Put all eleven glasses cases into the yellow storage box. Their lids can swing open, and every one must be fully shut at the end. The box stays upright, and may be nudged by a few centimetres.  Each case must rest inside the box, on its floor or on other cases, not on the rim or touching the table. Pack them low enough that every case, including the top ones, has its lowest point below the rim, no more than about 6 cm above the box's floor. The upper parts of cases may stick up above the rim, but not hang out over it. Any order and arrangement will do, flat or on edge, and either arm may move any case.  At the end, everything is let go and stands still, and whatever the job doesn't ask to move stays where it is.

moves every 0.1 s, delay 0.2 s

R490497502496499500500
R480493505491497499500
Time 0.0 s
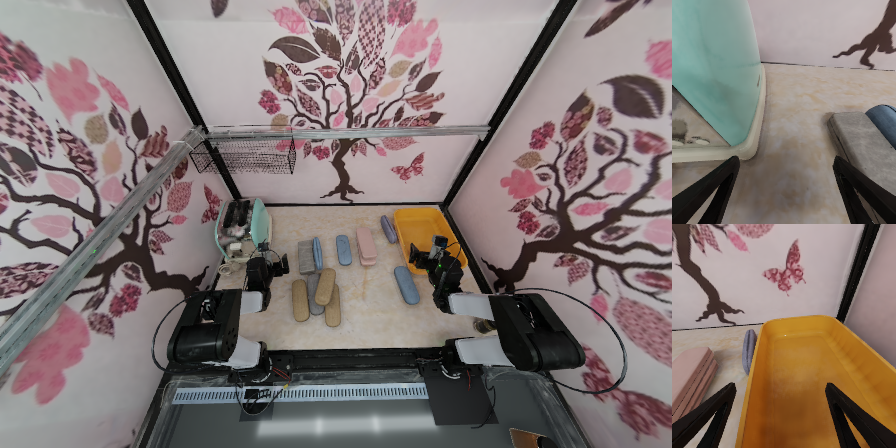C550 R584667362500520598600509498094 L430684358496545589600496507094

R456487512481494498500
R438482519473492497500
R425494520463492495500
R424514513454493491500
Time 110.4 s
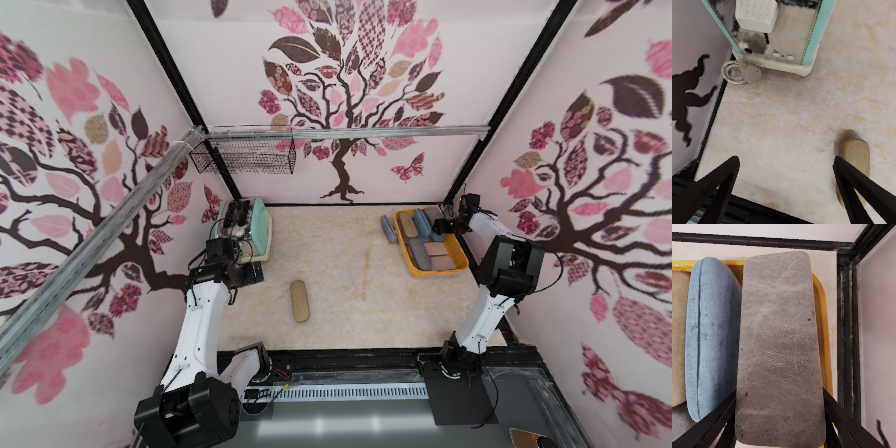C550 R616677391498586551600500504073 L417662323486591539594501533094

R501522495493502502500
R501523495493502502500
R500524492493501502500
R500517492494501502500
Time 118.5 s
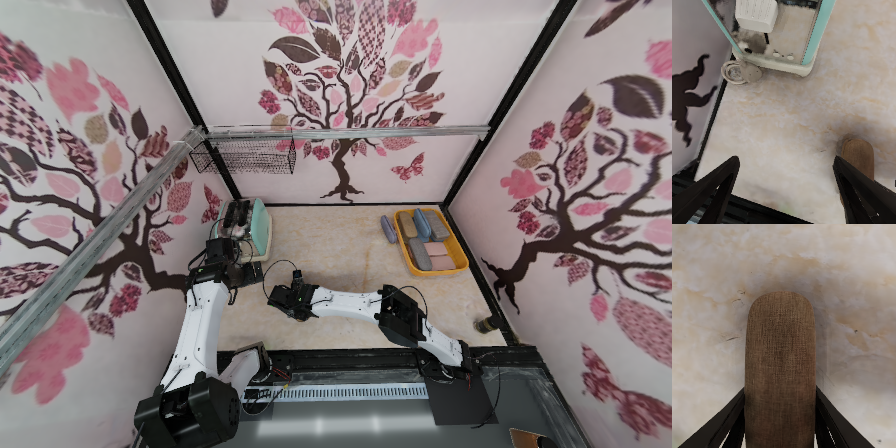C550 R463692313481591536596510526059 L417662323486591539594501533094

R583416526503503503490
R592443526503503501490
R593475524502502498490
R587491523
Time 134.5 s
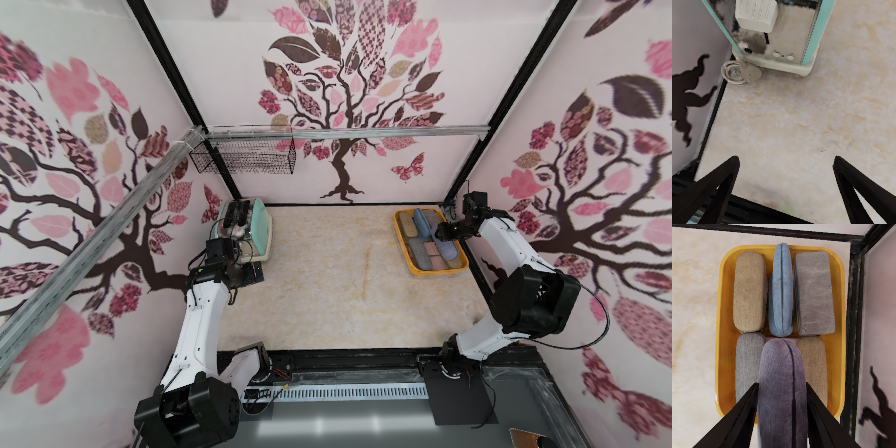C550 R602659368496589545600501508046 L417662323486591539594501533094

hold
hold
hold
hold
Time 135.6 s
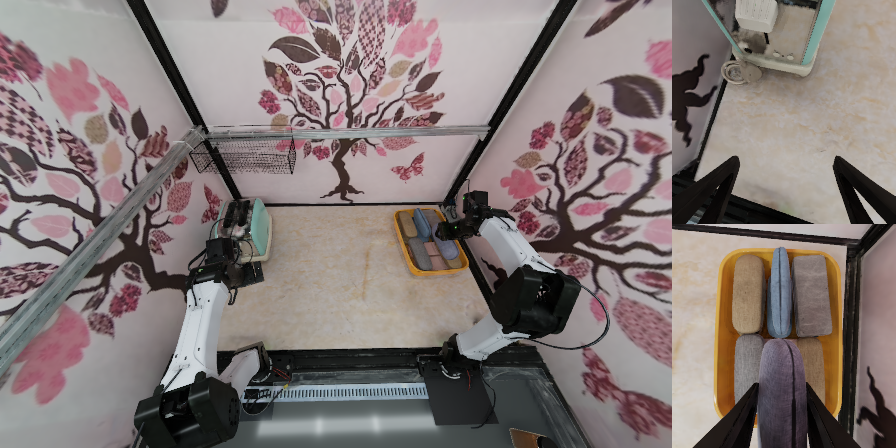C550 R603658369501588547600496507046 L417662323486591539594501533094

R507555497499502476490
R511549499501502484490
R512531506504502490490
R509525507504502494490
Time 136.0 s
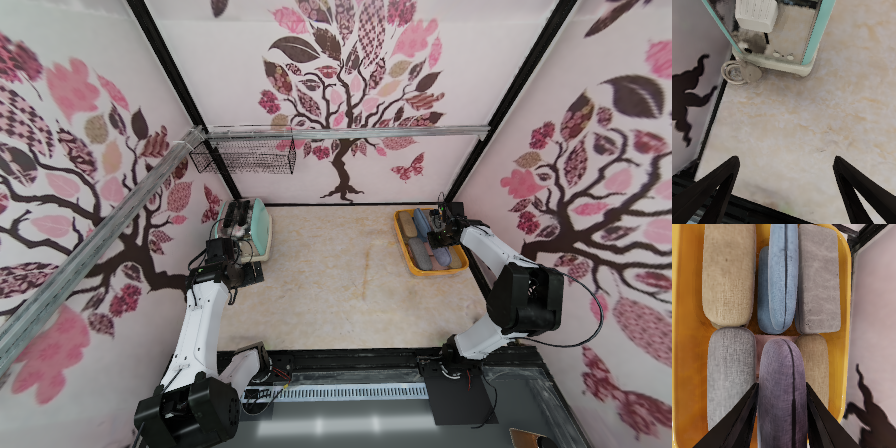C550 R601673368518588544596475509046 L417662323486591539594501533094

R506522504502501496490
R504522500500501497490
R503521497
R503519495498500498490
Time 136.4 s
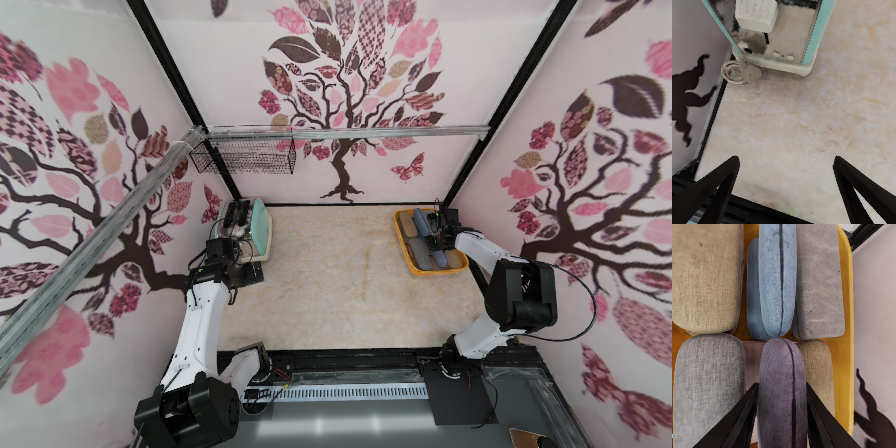C550 R603677370522585548596472507046 L417662323486591539594501533094

R503516494498500498490
R503513494498500498490
R502512494497500498514
R502512493497500498508
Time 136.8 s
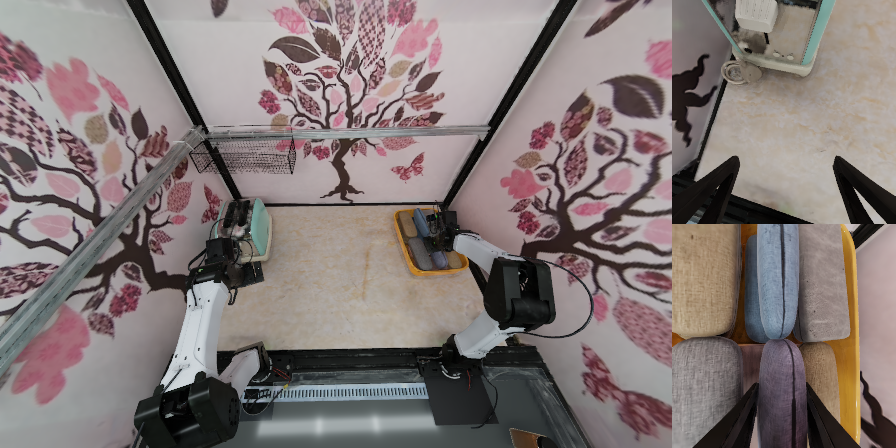C550 R603679371522585549596471506046 L417662323486591539594501533094

R502512493496500498507
R502512492496500498500
R501510493496500499500
R500507495
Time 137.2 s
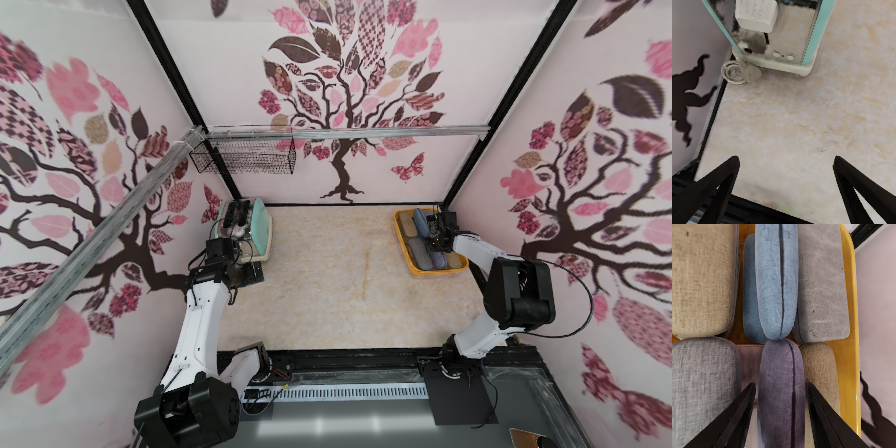C550 R603680371523584548595470506054 L417662323486591539594501533094

R500503498
R500499499
R500496499
R499478499
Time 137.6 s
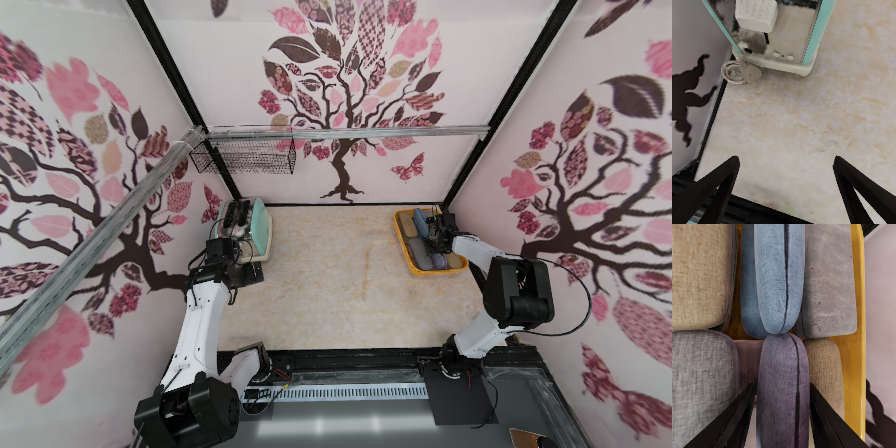C550 R604682370524585547595469507054 L417662323486591539594501533094

R499459499
R499432501500500504500
R499411503501500507500
R495401502500499516500
R493403497497499524500
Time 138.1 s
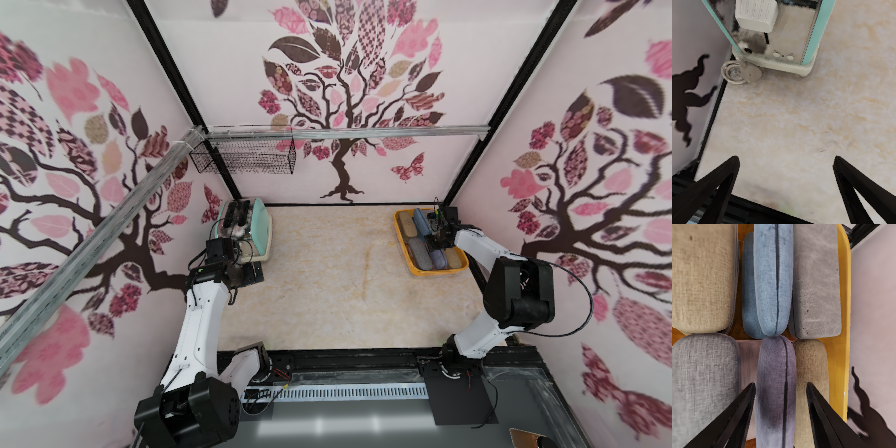C550 R604669373523586546595471507054 L417662323486591539594501533094

R491426490493498526539
R487455485488497526539
R483491479485497521520
R484505479486498516500
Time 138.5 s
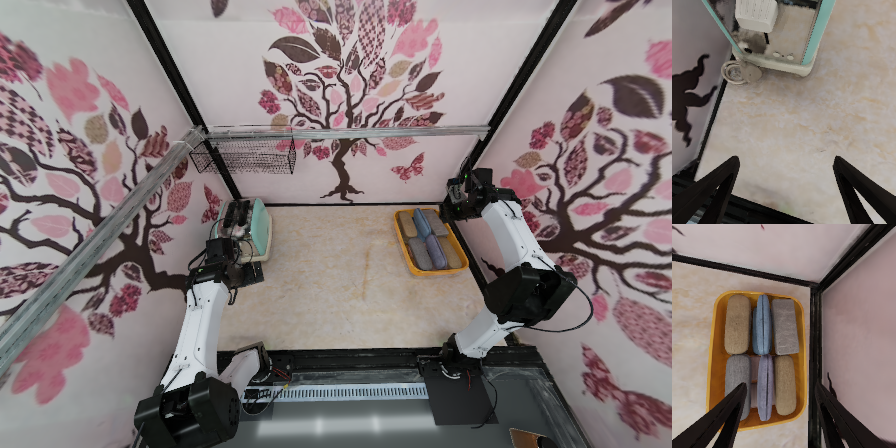C550 R606638378511584554598484506082 L417662323486591539594501533094

R487507481490499511500
R491499488495500507500
R495494493499501505500
R496493496500501504500
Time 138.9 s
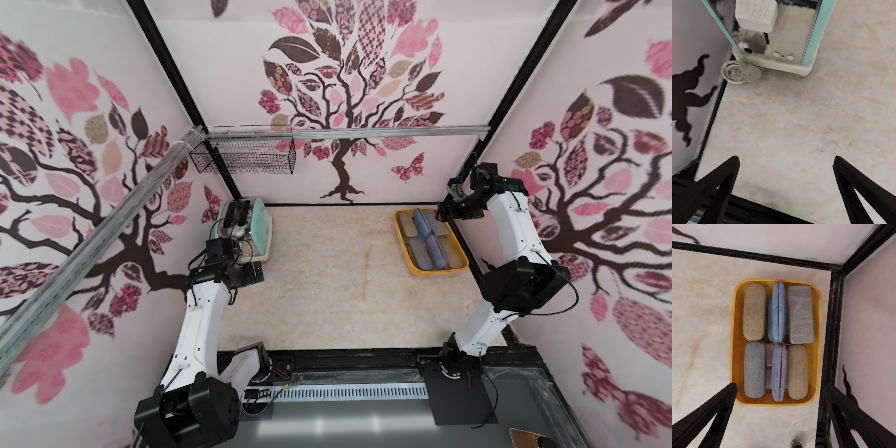C550 R603639374499590543599497510092 L417662323486591539594501533094

R498494498501501504500
R499495499
R499498499
hold
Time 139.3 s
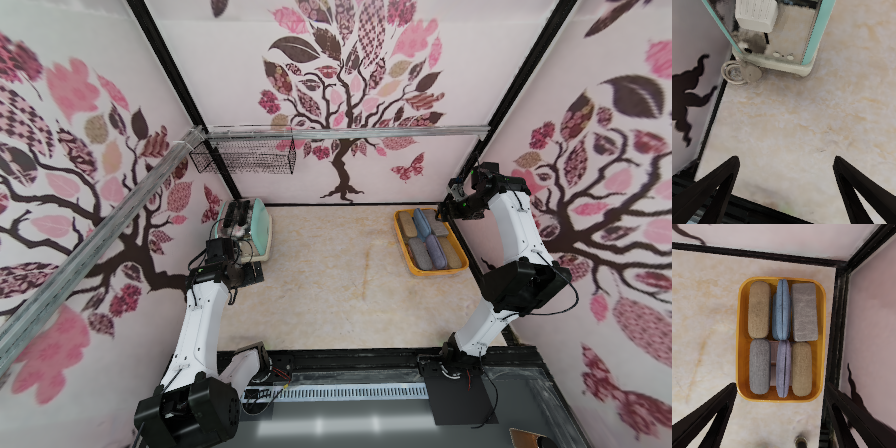C550 R602637373496591542600500509092 L417662323486591539594501533094

hold
hold
hold
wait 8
R500498500
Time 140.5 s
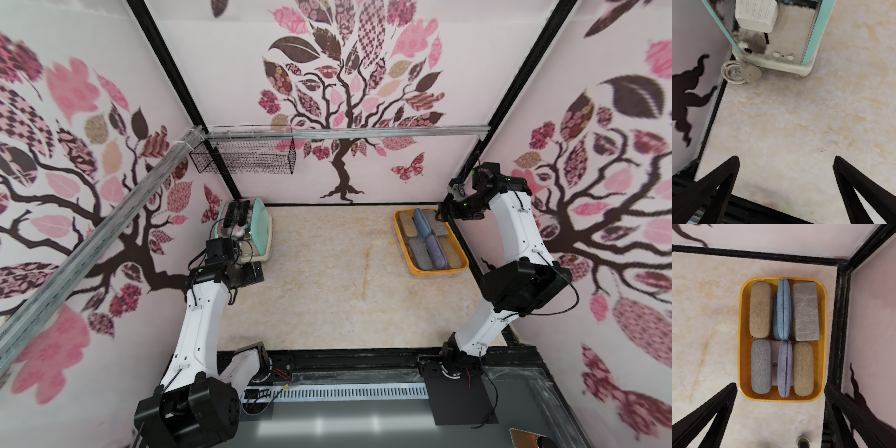C550 R602638373495591542600502509092 L417662323486591539594501533094

hold
hold
hold
hold
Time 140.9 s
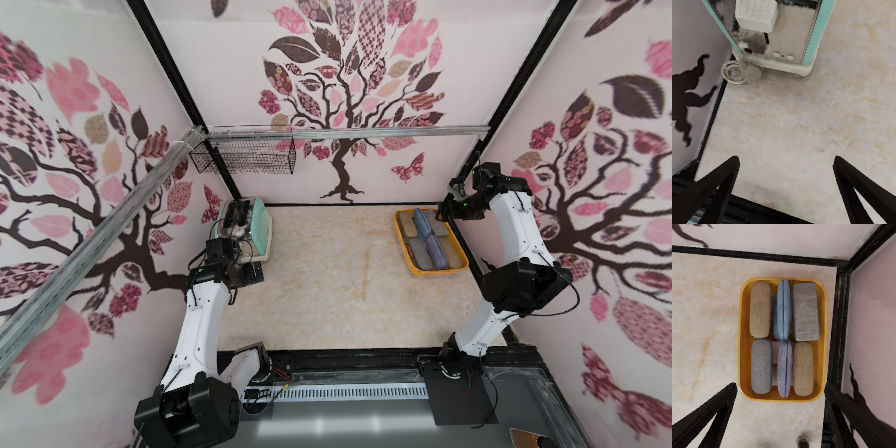C550 R602637373495590542600502509092 L417662323486591539594501533094

done
